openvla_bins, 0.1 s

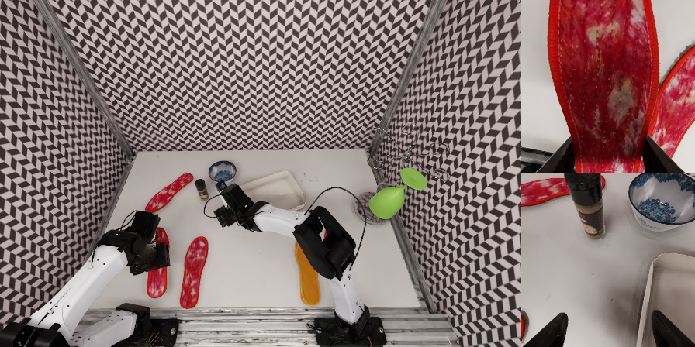R -123 129 955, -45 2 90, 77 -51 39, 77. L -330 287 822, -3 49 87, 96 -22 16, 60. Camera 896, -2 -63 -78

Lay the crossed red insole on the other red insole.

125 126 130 129 126 127 209 128 128 128 128 128 128 110
